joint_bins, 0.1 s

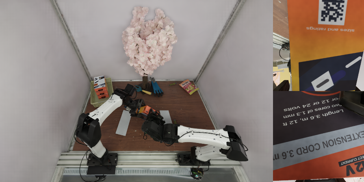R joints 75 80 60 -30 67 -97, 233 -38 250, 95 1 -31, 18 81 56, 39. L joints -30 96 81 -56 43 -104, 259 25 199, -14 -72 -68, 93 -32 15, 77. Camera -120 59 887, 64 2 -77, 0 -100 -2

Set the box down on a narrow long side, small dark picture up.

129 128 128 127 126 128 99 128 128 128 128 128 129 131
